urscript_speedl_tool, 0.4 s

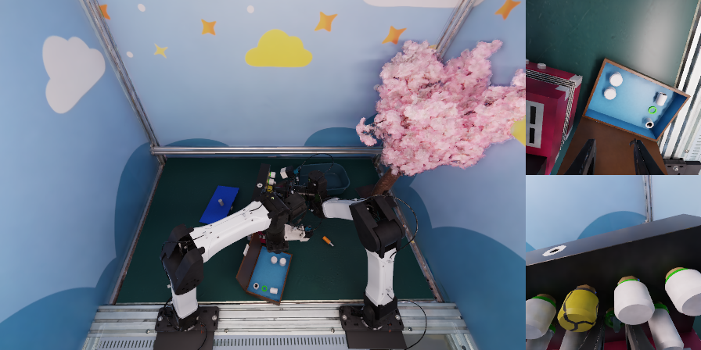R 39 735 548, -97 10 20, 22 23 95, 20. L 56 749 321, 11 99 -1, 11 -3 -99, 36. Camera 903, 1 76 65, 100 -1 0

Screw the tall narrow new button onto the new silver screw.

speedl(in_tool([0.000, 0.000, 0.000, 0.01, 0.00, 0.00]), a=5) # right
rq_move(218) # right
speedl(in_tool([-0.008, 0.006, 0.039, 0.01, -0.04, 0.15]), a=5) # left
rq_move(157) # left
